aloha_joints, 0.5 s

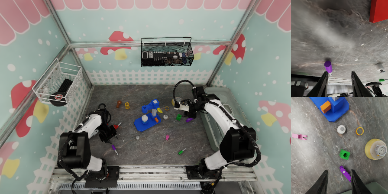R joints 6 91 75 -59 -18 -71, 331 -218 152, 23 33 -92, 96 -21 16, 39. L joints 0 85 49 -65 16 -33, 189 260 51, -17 -28 -95, 60 -79 13, 39. Camera -115 47 883, 63 -1 -78, -1 -100 0
[-0.004, 1.492, 0.862, -1.130, 0.281, -0.584, 0.42, 0.102, 1.580, 1.313, -1.034, -0.319, -1.233, 0.42]

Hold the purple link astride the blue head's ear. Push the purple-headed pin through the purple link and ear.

[-0.004, 1.513, 0.866, -1.234, 0.222, -0.588, 0.41, 0.147, 1.694, 1.403, -1.151, 0.003, -1.518, 0.41]
